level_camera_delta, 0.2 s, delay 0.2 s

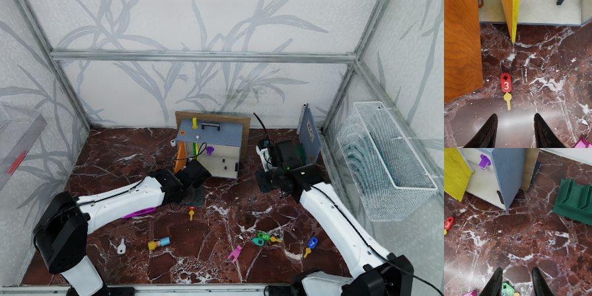R 151 676 463, -16 79 58, 94 -6 34, 29. L -86 775 441, 11 90 43, 99 -7 -12, 41. Camera 902, 1 76 65, 100 -2 0

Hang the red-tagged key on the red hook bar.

R545503463490500501501 L491547501495489506500
